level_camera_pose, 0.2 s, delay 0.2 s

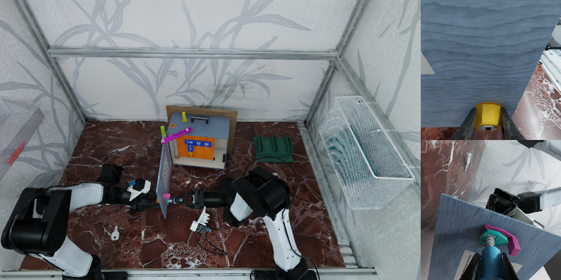R -97 792 395, -100 0 -4, 2 -92 -39, 21. L -170 791 392, 96 29 2, 2 1 -100, 27. Camera 902, 1 76 65, 100 -2 0
R476698349400500496502408461021 L458698348596529502502501400027

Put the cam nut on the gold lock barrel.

R474698349400500496501407462000 L458698348596529502502501400000
